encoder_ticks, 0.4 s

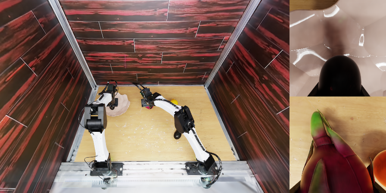R joints 38 143 125 -46 17 29, 486 25 60, 51 4 -86, 11 -99 2, 79. L joints 1 121 90 -39 -10 -1, 477 341 54, 33 19 -93, 9 -98 -17, 47. Camera -112 64 897, 63 0 -78, -1 -100 0
2482,3671,3474,1529,2244,2372,79,2056,3424,3071,1607,1937,2038,47

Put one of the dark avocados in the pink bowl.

2473,3694,3470,1544,2225,2372,90,2057,3440,3068,1613,1940,2049,65
